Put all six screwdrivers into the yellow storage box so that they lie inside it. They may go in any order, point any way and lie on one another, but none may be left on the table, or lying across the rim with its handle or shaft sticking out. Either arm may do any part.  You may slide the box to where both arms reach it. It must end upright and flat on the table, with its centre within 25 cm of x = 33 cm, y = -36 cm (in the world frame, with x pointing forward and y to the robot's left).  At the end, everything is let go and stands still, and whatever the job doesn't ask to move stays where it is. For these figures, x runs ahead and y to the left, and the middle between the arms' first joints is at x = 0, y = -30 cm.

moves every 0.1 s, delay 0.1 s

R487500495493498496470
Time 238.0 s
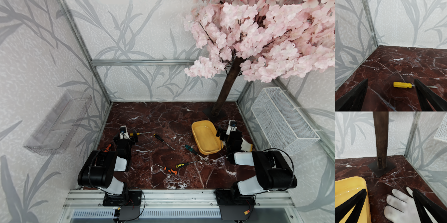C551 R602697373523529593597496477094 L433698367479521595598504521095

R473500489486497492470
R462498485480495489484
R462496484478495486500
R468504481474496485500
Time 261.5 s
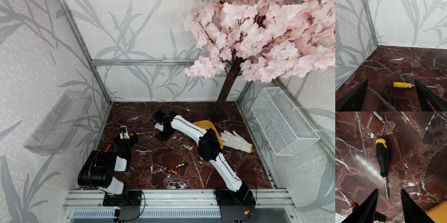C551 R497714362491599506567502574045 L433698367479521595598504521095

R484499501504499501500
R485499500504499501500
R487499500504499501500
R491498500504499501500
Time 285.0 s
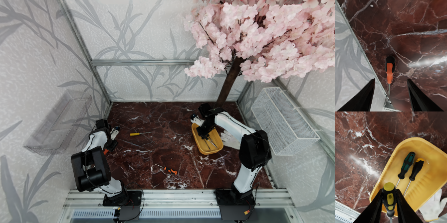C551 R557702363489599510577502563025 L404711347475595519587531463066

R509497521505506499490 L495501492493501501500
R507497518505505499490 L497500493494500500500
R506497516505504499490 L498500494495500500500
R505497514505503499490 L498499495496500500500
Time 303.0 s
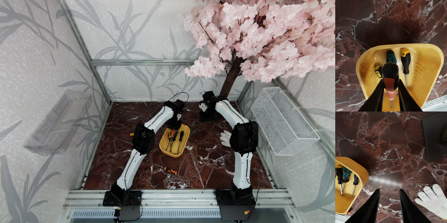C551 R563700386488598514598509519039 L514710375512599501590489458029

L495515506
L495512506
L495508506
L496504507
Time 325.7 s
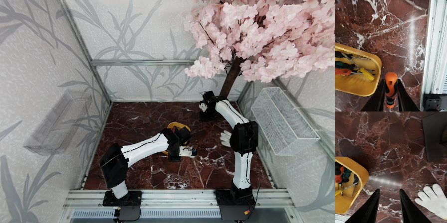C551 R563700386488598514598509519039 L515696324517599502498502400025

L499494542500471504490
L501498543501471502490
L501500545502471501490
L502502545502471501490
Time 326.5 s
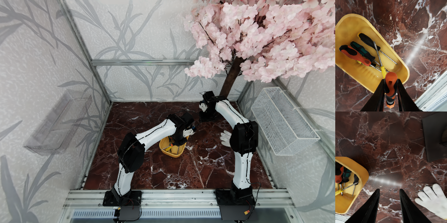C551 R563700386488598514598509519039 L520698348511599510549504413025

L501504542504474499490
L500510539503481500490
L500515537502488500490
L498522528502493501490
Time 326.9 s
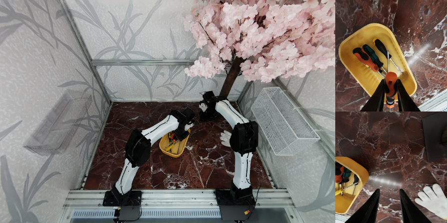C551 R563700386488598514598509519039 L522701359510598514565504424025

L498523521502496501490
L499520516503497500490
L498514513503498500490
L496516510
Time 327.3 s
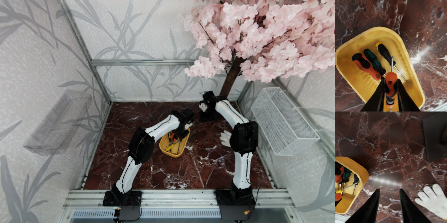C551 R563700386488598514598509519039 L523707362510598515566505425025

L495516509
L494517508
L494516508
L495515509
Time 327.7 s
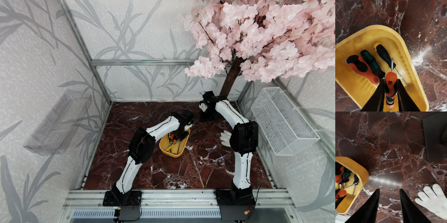C551 R563700386488598514598509519039 L523710362510598515566505425025

L495515509
L494516508
L493514508
L494510508
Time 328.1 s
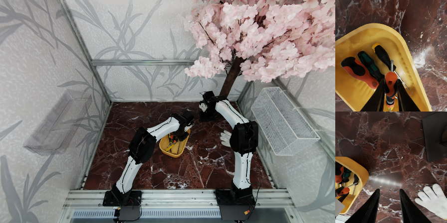C551 R563700386488598514598509519039 L523713362511598515566505425025

L494508508
L494507508
L493506507
L493507507
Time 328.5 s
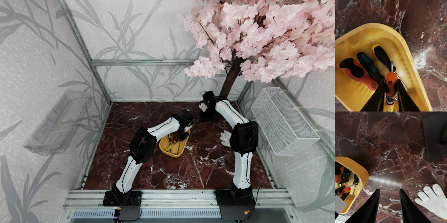C551 R563700386488598514598509519039 L524713363511598516566505425025

L493506506
L495504504
L498502501
hold
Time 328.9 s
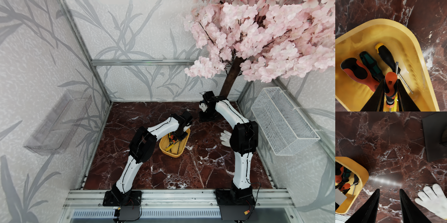C551 R563700386488598514598509519039 L522715365509598517567506426025

hold
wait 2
L501499499499500500515
L501499499499500500515
L501499499499500500513
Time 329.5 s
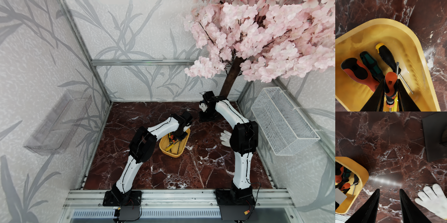C551 R563700386488598514598509519039 L522715365509598517567507426038

hold
hold
L501498500
L497485496
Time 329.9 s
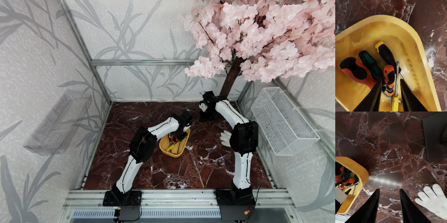C551 R563700386488598514598509519039 L521715364508598516567506426038

L493472491
L488458486
L486444483502500497500
L484434482503500496500
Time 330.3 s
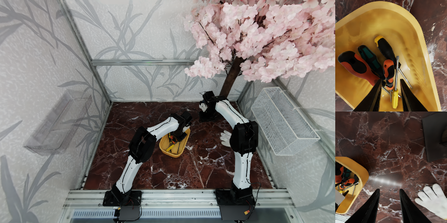C551 R563700386488598514598509519039 L519710361506599514567506426038

L482434480503500497500
L485455483
L490474489
L495485494
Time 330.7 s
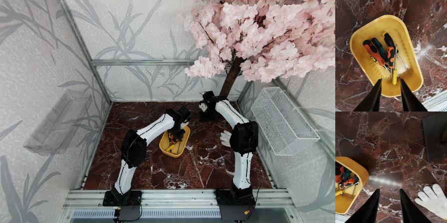C551 R563700386488598514598509519039 L515697358508598516567506426038

L498488497
L499488498
L500487499502500498500
L500488499502500497500
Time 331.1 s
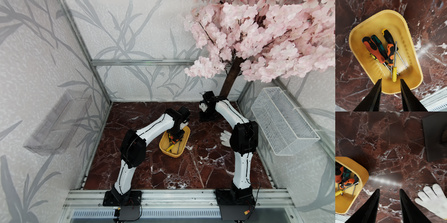C551 R563700386488598514598509519039 L514697357507599514567506426038

L500488500502500498500
L501490500502500498500
L501496500
hold
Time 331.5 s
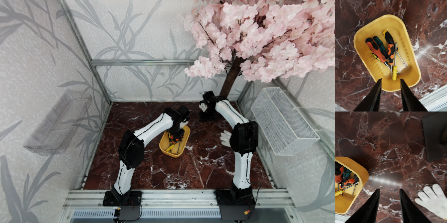C551 R563700386488598514598509519039 L514693357509598517568507427038

L500502501
L500502500
L501502500
L501502500
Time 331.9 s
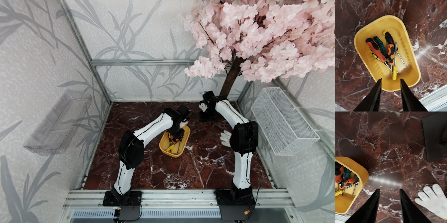C551 R563700386488598514598509519039 L514693357509598517568507427038

hold
hold
hold
hold
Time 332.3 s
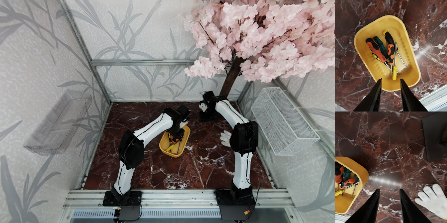C551 R563700386488598514598509519039 L514693357509598517568507427038

hold
hold
hold
hold
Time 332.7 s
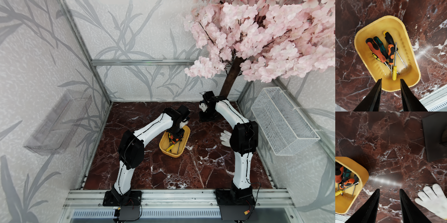C551 R563700386488598514598509519039 L514693357509598517568507427038

hold
hold
hold
hold
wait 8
done
